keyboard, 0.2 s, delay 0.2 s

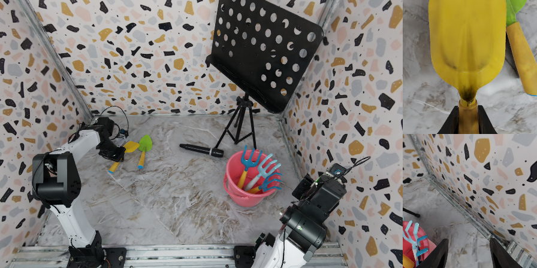R 372 581 280, 61 48 64, 72 0 -69, 50. L -374 814 527, 8 98 17, 95 -2 -32, 20. Camera 881, 1 76 64, 100 -1 0

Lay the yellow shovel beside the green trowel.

R> x1 L> a14 f8 w12 q4 x20
